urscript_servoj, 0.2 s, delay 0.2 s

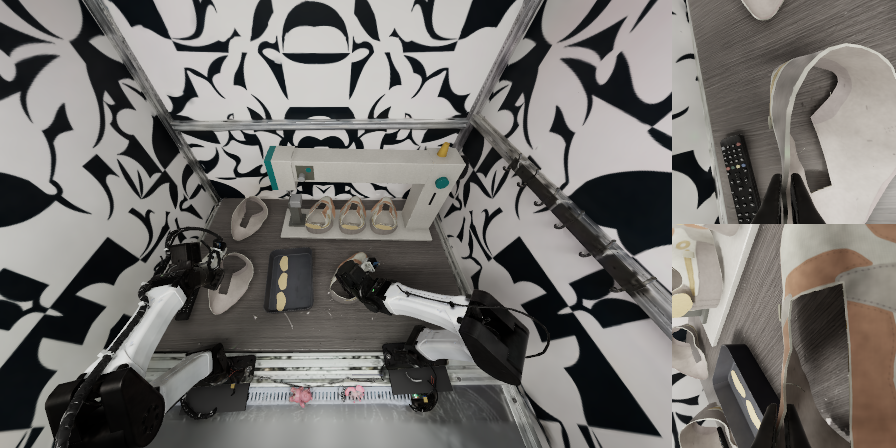R joints 48 74 33 -6 17 96, 261 -92 86, 65 29 -70, -55 -46 -70, 5. L joints 10 64 42 -34 -5 32, 281 362 117, 51 16 -84, -27 -90 -34, 5. Camera -71 -41 802, 62 -5 -78, -7 -100 1
servoj([0.8397, 1.2946, 0.5733, -0.0992, 0.2930, 1.6811]) # right
rq_move(242) # right
servoj([0.1825, 1.1146, 0.7412, -0.5904, -0.0929, 0.5634]) # left
rq_move(240) # left

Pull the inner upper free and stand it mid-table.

servoj([0.8397, 1.2946, 0.5708, -0.0977, 0.2933, 1.6811]) # right
rq_move(255) # right
servoj([0.1768, 1.1279, 0.7028, -0.5317, -0.0774, 0.5669]) # left
rq_move(255) # left
